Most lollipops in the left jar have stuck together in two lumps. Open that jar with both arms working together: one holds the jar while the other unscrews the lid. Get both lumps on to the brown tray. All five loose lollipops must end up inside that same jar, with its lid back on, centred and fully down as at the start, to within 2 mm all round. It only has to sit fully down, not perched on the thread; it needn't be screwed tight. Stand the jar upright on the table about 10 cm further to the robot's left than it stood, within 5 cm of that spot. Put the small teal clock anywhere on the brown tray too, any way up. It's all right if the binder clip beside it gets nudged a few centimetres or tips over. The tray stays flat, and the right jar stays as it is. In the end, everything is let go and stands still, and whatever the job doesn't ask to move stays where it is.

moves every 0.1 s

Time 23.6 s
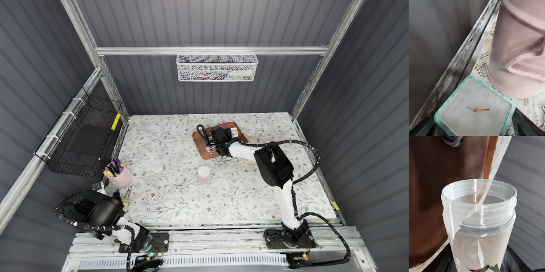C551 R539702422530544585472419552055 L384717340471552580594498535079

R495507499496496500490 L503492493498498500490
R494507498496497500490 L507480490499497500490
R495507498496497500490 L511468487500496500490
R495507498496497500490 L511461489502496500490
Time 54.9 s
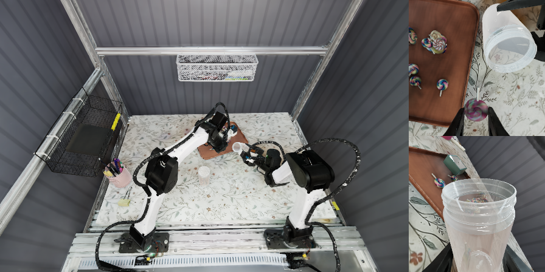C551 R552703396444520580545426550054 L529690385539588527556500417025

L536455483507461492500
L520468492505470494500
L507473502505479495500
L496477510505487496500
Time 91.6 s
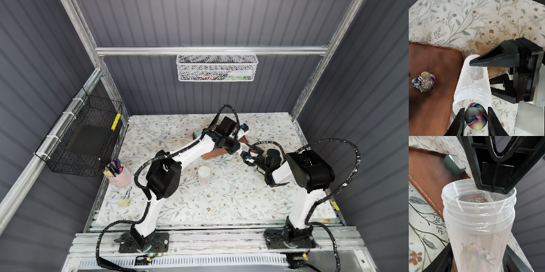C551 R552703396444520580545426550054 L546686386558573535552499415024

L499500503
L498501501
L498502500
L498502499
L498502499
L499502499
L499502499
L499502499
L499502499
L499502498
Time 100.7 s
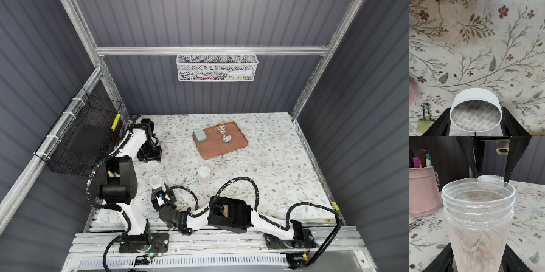C551 R442709344454506588588495547054 L439697369499600504600500506055

L515438446496489500490
L515454447496477500490
L512472453497464500490
L510486458498457500490
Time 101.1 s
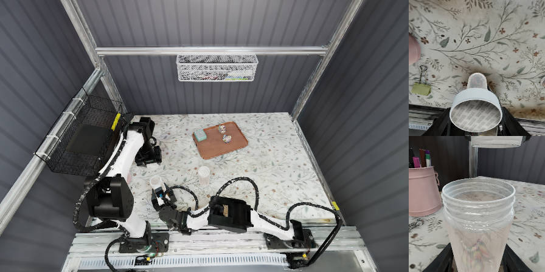C551 R442709344454506588588495547054 L443684356499600502596500526055

L508494461498452500490
L507496465499450500490
L506498473500457500490
L505501479501465500490
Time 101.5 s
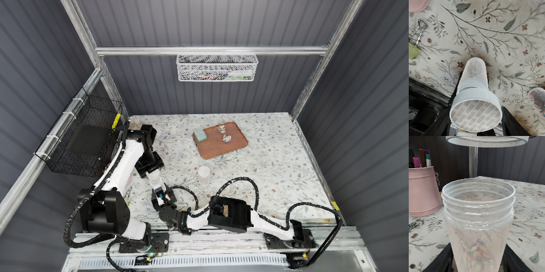C551 R442709344454506588588495547054 L445685346498600499576502565055

L503501487501478500490
L503498494502487500490
L502495499503494500490
L502494500504497500490
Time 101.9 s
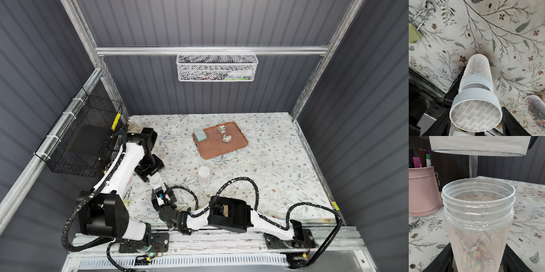C551 R442709344454506588588495547054 L445686344498600497566503575055

L502494499503499500490
L501494499
L501494499
L500496499
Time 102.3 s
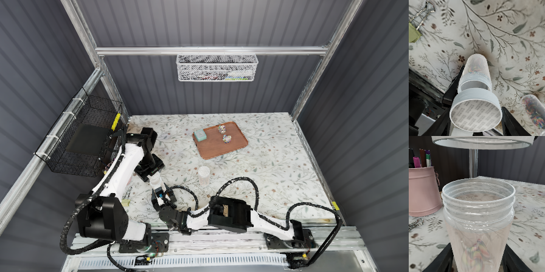C551 R442709344454506588588495547054 L445685344498600500565501576055

L500498499
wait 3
L500505498
L501511496
L501517496
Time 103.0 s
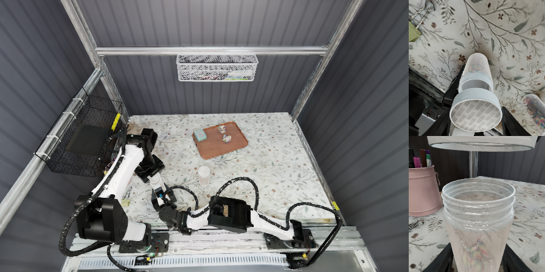C551 R442709344453506588588495547054 L445686343498600499566502575055

L501519498
L500518502
L500517505
L500516505
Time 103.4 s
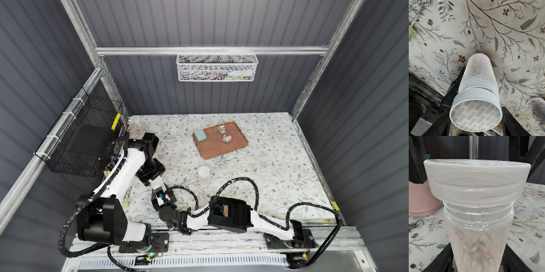C551 R442709344453506588588496547054 L446691343498600500566501575055

L500517503
L500514499
L501509499
L501505499499514500490
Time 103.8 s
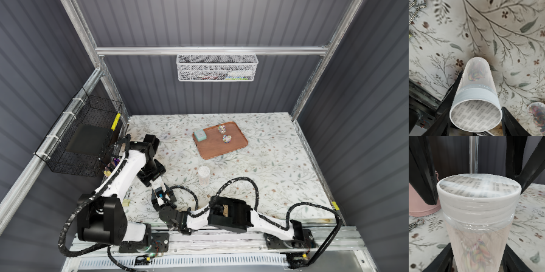C551 R442709344453506588588496547054 L445694343498600501566501575055

L501504499499528500490
L501504499499540500490
L501504499499547500490
L501503499499550500490
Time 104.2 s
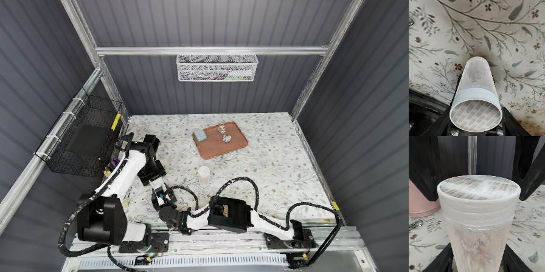C551 R443709344454506589589496546054 L446694343499600502586500551055

L499503498499554501490
L499503498499540500490
L500503499499526500490
L500502499499514500490
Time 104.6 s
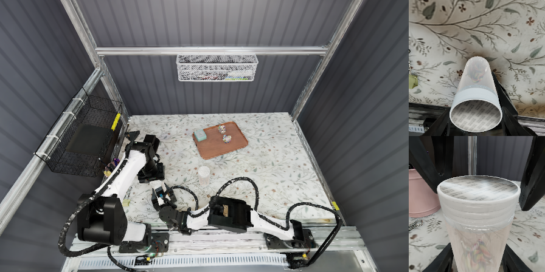C551 R443709344454506589589496546054 L447694342499600502598501518055

L500502499499508500490
L500502499499505500490
L500502499499504500490
L500502499
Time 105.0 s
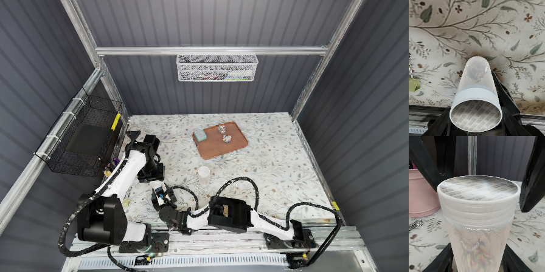C551 R443709344454506589589496546054 L447694342499600502599501513055

L500502499
L500502499
L500502499
L500502499
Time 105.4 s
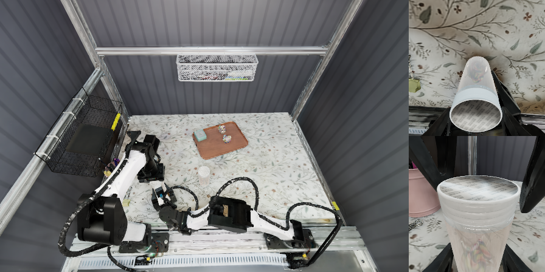C551 R443709344454506589589496546054 L447694342499600502599501512055

L500502499
hold
L500501499499499500524
L500500499499499500524
R499500500500499499532 L500500499499500500517
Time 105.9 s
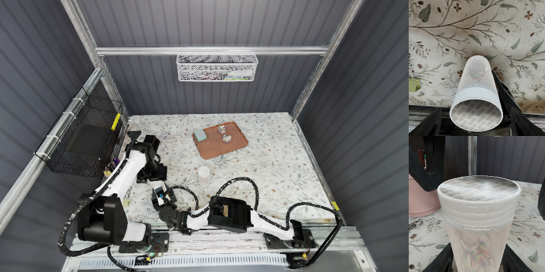C551 R443710344454506589589496546059 L446694342499600501599501512077

R499499500500499499532
R500498500500500500521 L500483501
R500494501 L500466501
R500481501500501503500 L493458512
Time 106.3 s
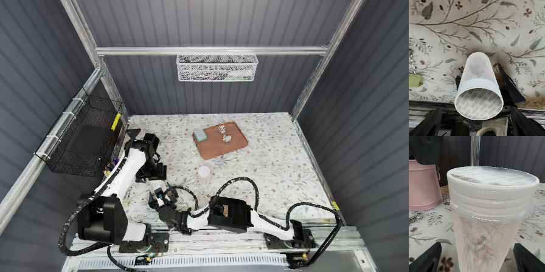C551 R442712344453509588587493548084 L446689342499600501599501512078

R500470501500501504500 L487459520502499499500
R502465496500499504500 L480475525
R504457492501497505500 L476487528
R507452487501493507500 L484493520
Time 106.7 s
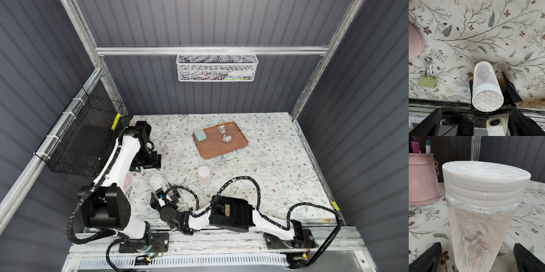C551 R445712343452511587586489549084 L440682351499600500599501514078

R508451483501489508500 L492494512
R509454478500485509500 L499493504
R508456475500483510500 L500492503
R501459481501487511500 L500492504
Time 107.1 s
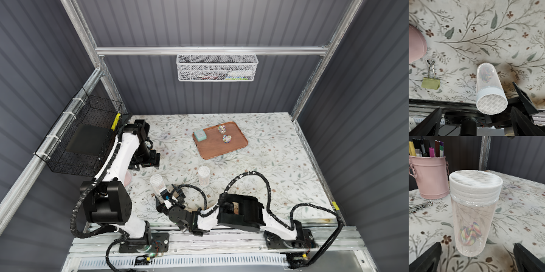C551 R450708337442514580579489560084 L439683351499600499599501513078

R495461488501492512500 L500492505503500500500
R492463493501495511500 L499494505
R494466495501498510500 L499496503
R496467496501499509500
